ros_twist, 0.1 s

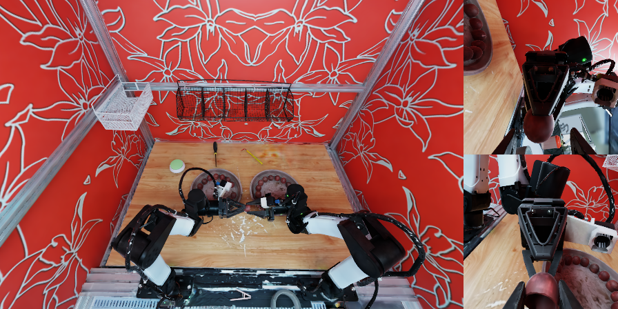R 243 -11 165, -2 100 -8, 97 4 25, 29. L 241 20 166, 2 -100 -1, -24 -1 97, 51. Camera -92 60 861, 66 0 -75, 1 -100 1

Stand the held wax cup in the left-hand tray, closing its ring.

right_twist: {linear: {x: 0.000, y: 0.000, z: 0.000}, angular: {x: 0.00, y: 0.00, z: 0.00}}
right_gripper: {position: 0.023}
left_twist: {linear: {x: -0.001, y: -0.023, z: -0.002}, angular: {x: 0.01, y: -0.03, z: -0.06}}
left_gripper: {position: 0.042}
